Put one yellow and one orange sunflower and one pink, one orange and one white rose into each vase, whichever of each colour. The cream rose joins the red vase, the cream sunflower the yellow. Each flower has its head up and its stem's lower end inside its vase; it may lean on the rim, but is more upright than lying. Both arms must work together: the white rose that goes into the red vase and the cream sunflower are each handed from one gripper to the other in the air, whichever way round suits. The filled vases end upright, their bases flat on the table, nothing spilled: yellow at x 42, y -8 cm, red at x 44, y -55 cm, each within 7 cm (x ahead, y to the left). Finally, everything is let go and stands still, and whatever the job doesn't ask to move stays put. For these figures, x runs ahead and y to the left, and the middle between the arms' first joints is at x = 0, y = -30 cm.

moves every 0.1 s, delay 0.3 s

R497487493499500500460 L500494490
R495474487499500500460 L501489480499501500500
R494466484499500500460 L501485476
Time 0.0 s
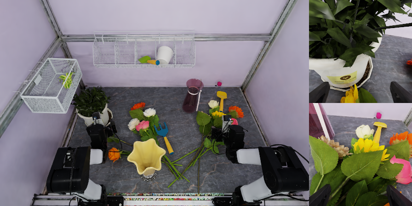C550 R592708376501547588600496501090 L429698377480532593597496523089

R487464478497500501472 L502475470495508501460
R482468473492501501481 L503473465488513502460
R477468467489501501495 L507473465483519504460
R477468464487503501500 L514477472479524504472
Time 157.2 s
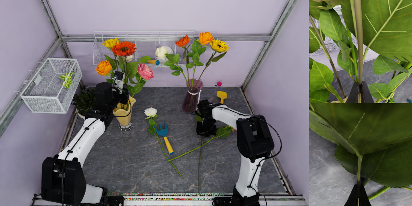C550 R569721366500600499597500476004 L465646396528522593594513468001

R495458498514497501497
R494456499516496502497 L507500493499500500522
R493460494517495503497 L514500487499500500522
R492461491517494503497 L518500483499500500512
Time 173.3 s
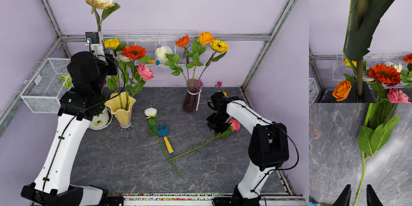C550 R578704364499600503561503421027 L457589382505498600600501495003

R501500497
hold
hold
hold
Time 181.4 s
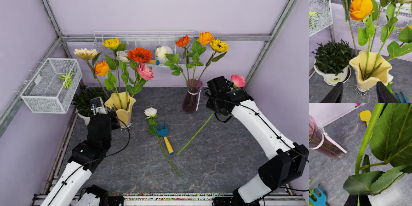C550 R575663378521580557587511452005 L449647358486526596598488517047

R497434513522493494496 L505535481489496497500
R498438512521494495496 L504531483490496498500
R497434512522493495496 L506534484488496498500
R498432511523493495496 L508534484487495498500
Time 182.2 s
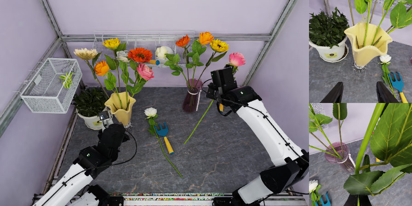C550 R571642384518561577595510471005 L457664349489545589597484520047

R496431508523493497496 L513517492488495497500
R495429508523492496496 L517518493487496497500
R495431506522493498496 L518516494488497497500
R494431508523492497496 L521518494486498497500
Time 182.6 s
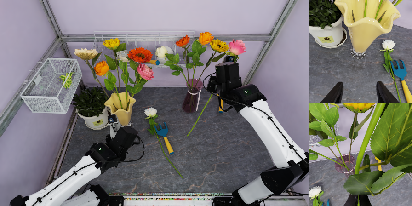C550 R569630388514549586598507480005 L462674346488558580596487524047

R491434509522490496496 L523517495484498497500
R492441508520491497496 L522513496486499497500
R491437510521490497496 L524515497484499498500
R491436510522490496496 L525516497483499498500
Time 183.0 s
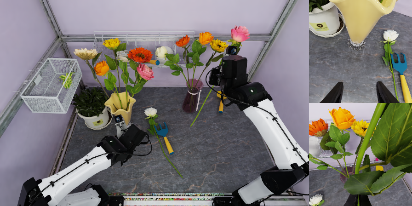C550 R568617390510536593599504488005 L469679346487569572595488528047

R492442509520491497496 L523513497484500499500
R494439508521491496496 L524514498483500499500
R494436508522490496496 L526514498481501499500
R496441506521491497496 L521512498484500499500
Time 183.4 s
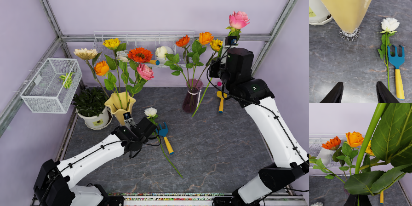C550 R564605393503523597600500497005 L478684349489579560594489531047

R494440506522490496496 L523515499482500499479
R492438507523489495496 L524516499480500500479
R494445505520491496496 L518512499484500500488
R492450506520490495496 L517515500482500500500
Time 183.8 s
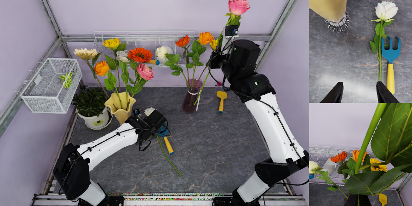C550 R562594397495511599600494506005 L487688351492588547594491532043

R491454508520489494496 L517517500479500500500
R490461512520489494496 L523519506478500499500
R490470512518491495496 L520521503478500500500
R491477508516492495496 L512519496480501501500
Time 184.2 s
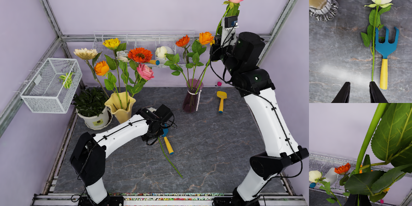C550 R559585401486499599598488514005 L496692354495594534594493533027

R495476503514494497496 L504512491485501502500
R499481502512496499496 L501510490487501502500
R501485502510497500496 L499510490488502503500
R501489502509498500496 L500511493489502503500
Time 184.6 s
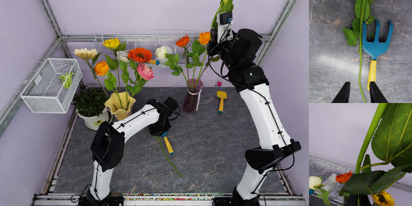C550 R555582407477492597596480521005 L505698360499598518594494535027

R502489501508498500496 L498512494489501503500
R503486500508499500496 L497511493490501503500
R504484499509499501496 L498509493491501503500
R504485499508499501496 L498509493491502503500
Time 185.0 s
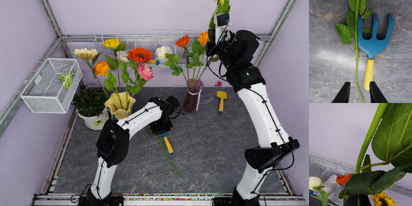C550 R554584409475490596595478523005 L508700360501599511594495535027

R504488500508499501496 L498509493491502503500
R504485498508499501496 L496507492492502504500
R505483497508500501496 L493505491494501504500
R505480495508500501496 L492503490495501504500
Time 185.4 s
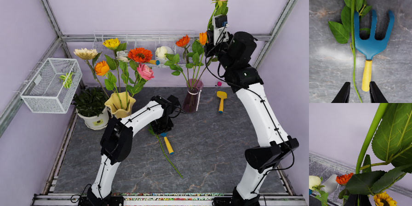C550 R553586410474490596595477524005 L509702361502600506593496535027

R506479495508500501496 L492502490495501504500
R506479495508500501496 L492503490495501504500
R506479495508500502496 L492503491495501505500
R505481495507500502496 L493502492496501504500
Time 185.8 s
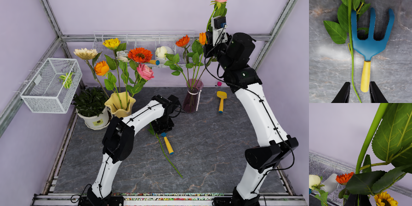C550 R553587411473490596594477524005 L510703362503600504593496535027

R503484495506500501496 L495502495497501503500
R502489495504499501496 L497501497
R502492496
R502495496
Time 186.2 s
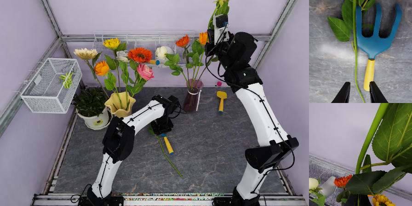C550 R554584411474486595595477523005 L509704360500600500594500535027

R501497496
R500498496
R500498497
R500498497
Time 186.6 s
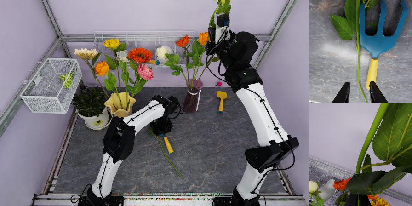C550 R554583411473483595595476523005 L508704359499600499594501534027

R500498497
R500499498
hold
R500502500
R500503501
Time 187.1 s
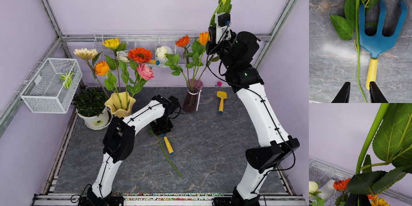C550 R554582410473483595595476522005 L508704359499600499594501534027

R500503501
R500503501
R499503501
R499503501
R500503501
R500503501
R500502501
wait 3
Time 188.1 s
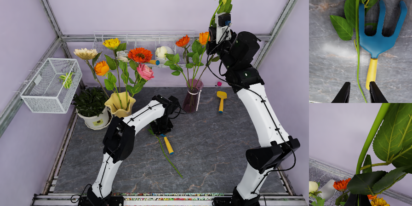C550 R554582410473483595595476522004 L508704359499600499594501534027

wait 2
R498513503500501498497
R495527505499501496497
R493538508499500494497
R492537509500500493497
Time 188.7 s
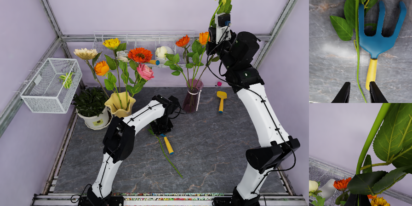C550 R554583410473484595594476523004 L508704359499600499594501534027

R492532508502500494497
R492527507503500495497
R492524506503499496497
R492523507502499497497
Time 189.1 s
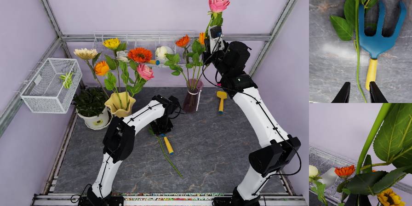C550 R553598413473492596593472524004 L508704359499600499594501534027

R493526509501499497497
R493529511500499497497
R494534514498499498497 L499512498
R494539518496499498497 L499524496500501500500
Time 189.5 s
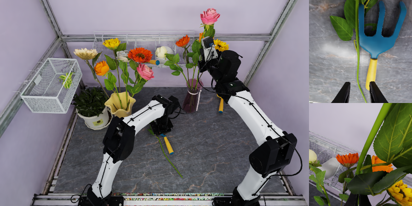C550 R552610416473497596592469525004 L508704359499600499594501534027

R494532517496499499497 L498523495
R495536519495499499497 L499523496
R495536518494499499497 L502520500
R496536518494499500497 L501522499
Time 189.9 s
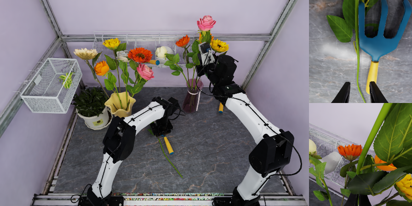C550 R551618418472500596591468526004 L508708359498600499594502534027

R498531516495499500497 L500517499
R499529514495499500497 L501515499
R499526513496499501497 L500515498
R498527513496499501497 L499516496
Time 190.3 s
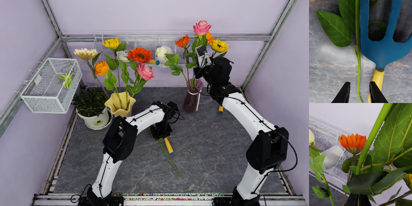C550 R550625421472505596590468528004 L508713359499600499594501534027

R498528514495499501497 L498516496
R498528513495499501497 L498514496
R499525513496499501497 L498513496
R499524512496500501497 L498513495
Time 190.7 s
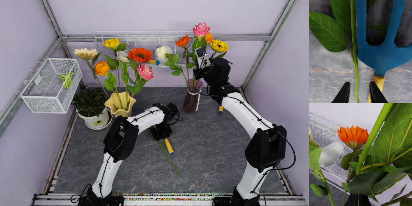C550 R550628423471507596590469529004 L508717359500600500594500534027

R499524512496500501497 L497513495
R498522511496500501497 L497511495
R499519509497500501497 L497508495
R499516508 L497506495
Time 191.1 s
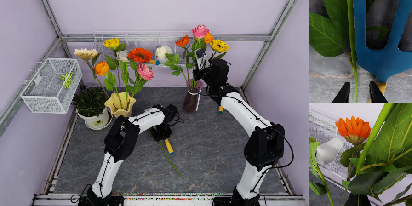C550 R550631424471509595590470530004 L508719359500600501594500534027

R499516508 L497506495
R499516508 L497506494
R499515508 L497506494
R499514507 L497505495
